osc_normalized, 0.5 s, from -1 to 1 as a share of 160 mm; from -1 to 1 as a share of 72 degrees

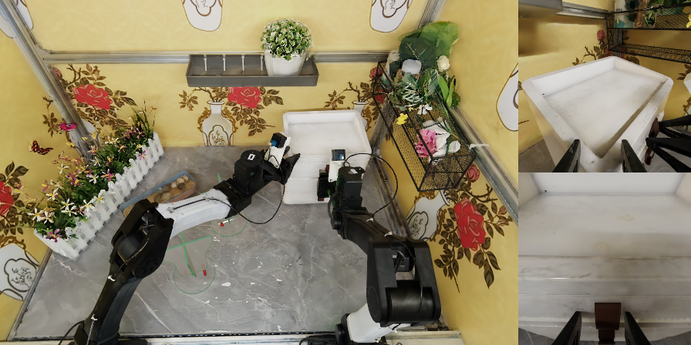R 455 -302 184, 93 4 -35, 4 -100 0, 40. L 475 -185 251, 69 -72 -5, -72 -70 -1, 35. Camera -138 -71 894, 64 -2 -76, -2 -100 1

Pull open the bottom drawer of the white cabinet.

[-0.243, -0.005, -0.200, 0.000, 0.000, 0.000, 0.14, 0.000, 0.000, 0.000, 0.000, 0.000, 0.000, 0.26]
